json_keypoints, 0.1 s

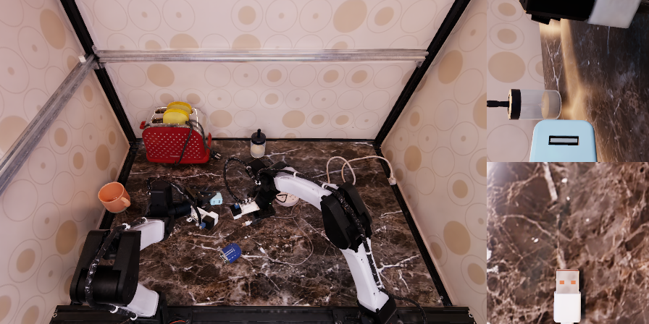R 324 22 36, -14 31 -94, 91 41 0, 35. L 349 166 126, 54 -78 -33, -36 14 -92, 27. Camera -124 62 885, 64 0 -77, 0 -100 1
{"right": {"points": [341.4, -14.3, 148.5, 299.4, 11.1, 35.6, 349.3, 33.8, 35.5]}, "left": {"points": [284.1, 259.6, 165.3, 340.1, 169.6, 104.4, 357.0, 163.0, 147.8]}}

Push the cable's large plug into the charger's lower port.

{"right": {"points": [337.5, -6.8, 138.0, 295.3, 18.9, 25.3, 345.3, 41.2, 25.0]}, "left": {"points": [284.4, 259.8, 165.1, 345.2, 167.8, 116.6, 352.4, 165.0, 135.1]}}
